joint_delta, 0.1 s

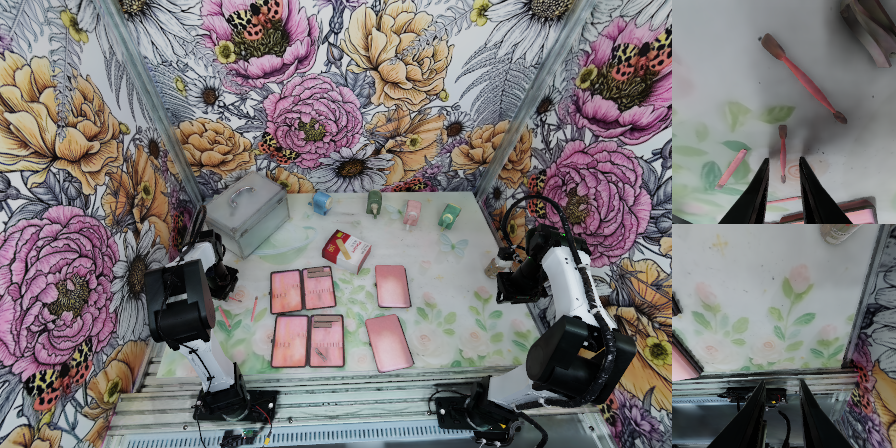R joints -20 88 78 -81 0 -21, 243 -394 154, 0 0 -100, 1 -100 0, 33. L joints 18 104 64 -50 0 -54, 296 401 20, 1 0 -100, 95 -31 1, 29. Camera -130 66 885, 64 0 -76, 3 -100 2

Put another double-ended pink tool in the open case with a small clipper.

R500500500500500500499 L499507477531500501501
